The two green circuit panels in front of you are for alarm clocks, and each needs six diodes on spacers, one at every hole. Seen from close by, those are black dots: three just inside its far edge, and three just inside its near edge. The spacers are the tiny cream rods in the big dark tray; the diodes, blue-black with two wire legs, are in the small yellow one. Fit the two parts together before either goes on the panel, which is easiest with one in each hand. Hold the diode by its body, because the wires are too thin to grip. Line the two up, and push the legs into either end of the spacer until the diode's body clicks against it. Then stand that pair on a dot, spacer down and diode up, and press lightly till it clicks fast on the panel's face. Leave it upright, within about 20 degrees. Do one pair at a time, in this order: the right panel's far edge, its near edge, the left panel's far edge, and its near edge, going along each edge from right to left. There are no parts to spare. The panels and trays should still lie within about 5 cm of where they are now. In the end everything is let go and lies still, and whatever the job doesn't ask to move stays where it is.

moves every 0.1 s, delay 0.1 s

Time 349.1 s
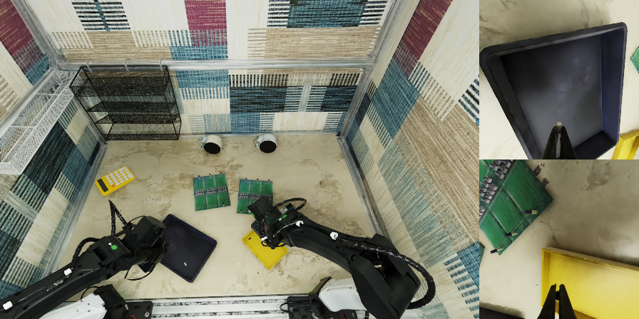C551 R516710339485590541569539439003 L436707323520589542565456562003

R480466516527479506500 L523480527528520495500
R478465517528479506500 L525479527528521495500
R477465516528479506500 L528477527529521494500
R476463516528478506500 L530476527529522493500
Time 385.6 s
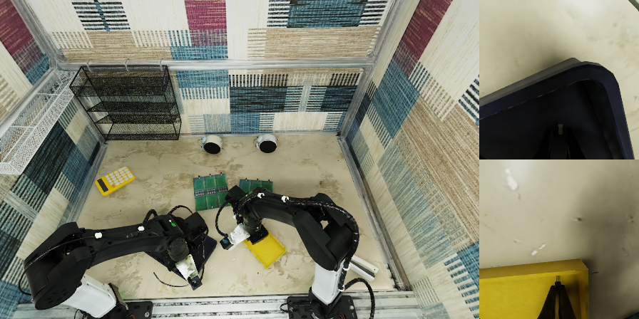C551 R507720337502600499448502586003 L451720317499600500417499444010

R498503501 L498501498499500501495
R498503501 L498501498499500501495
R499503501499500500506 L498501498
R499502501 L497501498
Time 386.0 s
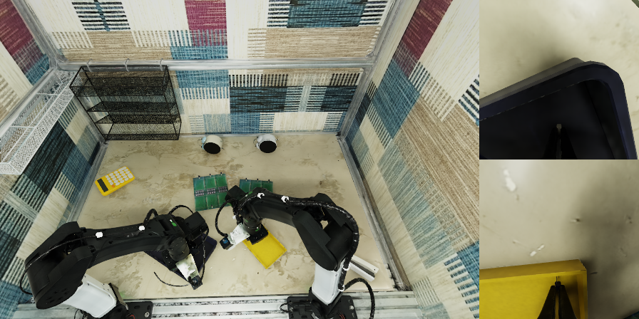C551 R507720337502600499448501586003 L452720317499600500417499444002

R499502500 L497501498
R499502500 L497501498
R500498500498502501500 L498495498500501499506
R500494499496504502500 L498488498500501497500
R499489499491509505500 L499481498502503492500
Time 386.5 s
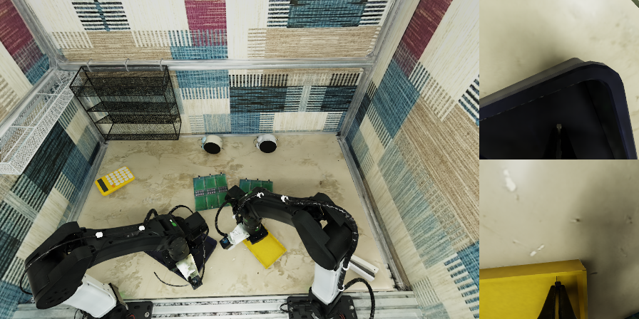C551 R507720337502600499448502586003 L451720317499600500417499444003

R497485498485514508500 L501474498504505486500
R498481498482517510500 L503470501505506481500
R498480494480518511500 L505470502505507480500
R498480489478518511500 L509473504505508479500
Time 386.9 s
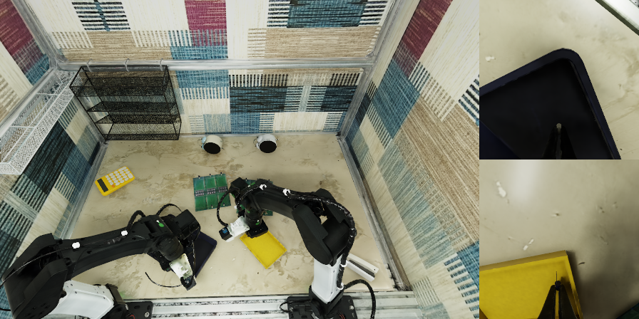C551 R506717339493599487462509592003 L450712316511599503416511446003

R496479488477519512500 L512474506505509479500
R494479488477519512500 L515476510506509478500
R493478488477519512500 L519476515507509477500
R491477487477519512500 L522478518508509476500
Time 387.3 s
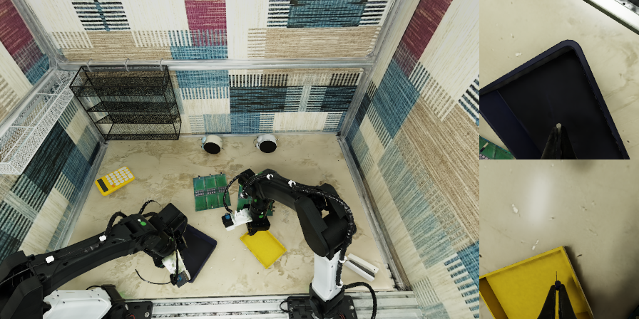C551 R506713339479594471478524594003 L451707318527596504417526451003

R490476487476520513500 L524478520508509475500
R488476487476520513500 L526479521508506474500
R487476488476520513500 L527479522507504474500
R486476489477520513500 L527479523506502473500
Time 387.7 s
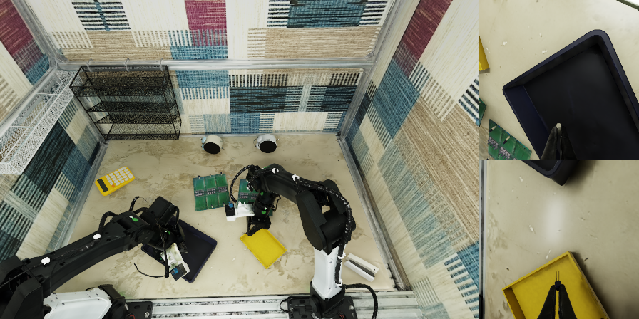C551 R504710337466585460490539592003 L454705322542591505420539454003

R485476490477521514500 L527479524506502473500
R485476491477521514500 L527480525506502473500
R485477490477521514500 L527480525506503473500
R486479488476521513500 L526479525507504473500
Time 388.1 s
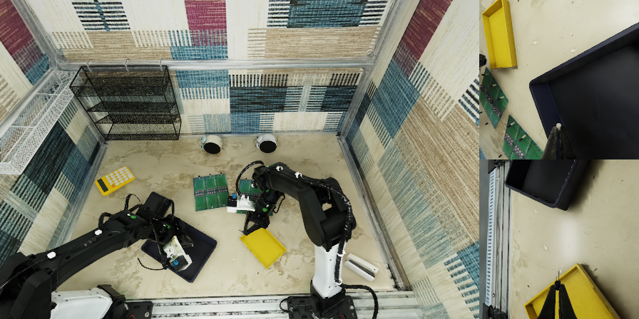C551 R500705335446571454503557582003 L459703328561579505432556452003

R485479489475521513500 L526478525508505473500
R484479493477521514500 L525476525510507473500
R483478496478522514500 L525475525511508473500
R484478498479522515500 L524474526512508474500
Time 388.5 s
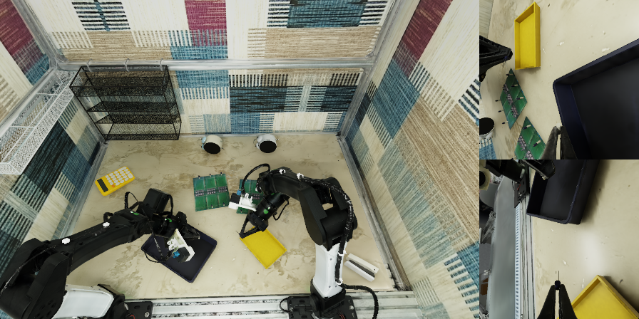C551 R497703332434556451511573568003 L464703333574568505442567453003

R483476501480522515500 L523474525514509474500
R483472504482522516500 L522473524516510474500
R482470506483523516500 L521473524519511474500
R482469508484522517500 L521472523522513474500
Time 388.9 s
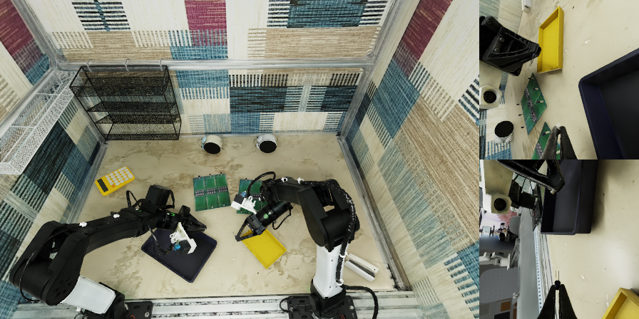C551 R494702329420540455518587546003 L469701340586552503454579460003

R481470511484522517500 L521471522526513474500
R480471516485521518500 L521470521527513474500
R479470518486520518500 L521468521528512474500
R479469522487519519500 L521468518523510475500
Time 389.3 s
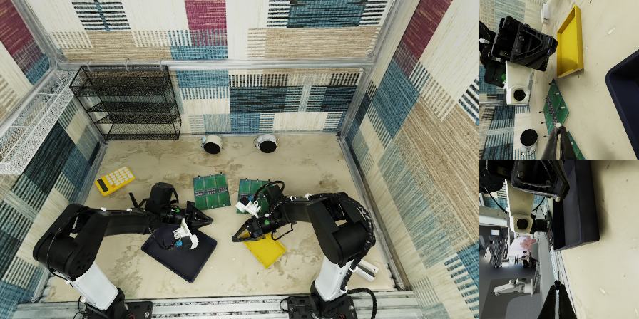C551 R491702329409526469520595523003 L474701345594534500468591476003

R481467521488519519500 L520468514520509476500
R484466518489517518500 L517467510517507479500
R486469515490516517500 L515467506515506482500
R488469512491515516500 L514467502514505484500
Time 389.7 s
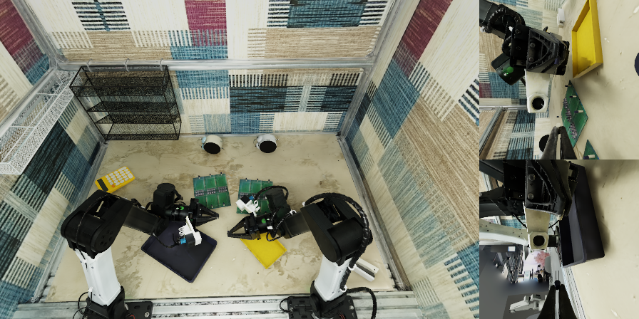C551 R487701333403516479515599507003 L479700349599515498484598487003

R490468513494515515500 L513470500512505486500
R491468513498514514500 L511474500511504488500
R493469513502511512500 L510476500510503490500
R494470513506508510500 L510476500510502491500
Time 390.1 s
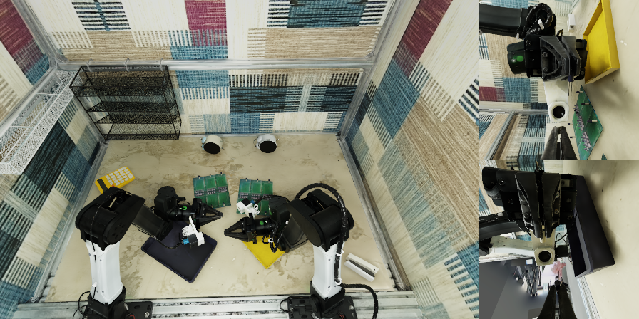C551 R484700334401508488509599493003 L482698348600508495492599490003

R497475510507506508500 L508477501509502493500
R498482507507504506500 L505480502508501494500
R499486505507503505500 L503482504508500495500
R499487504507502504500 L502484504507500496500
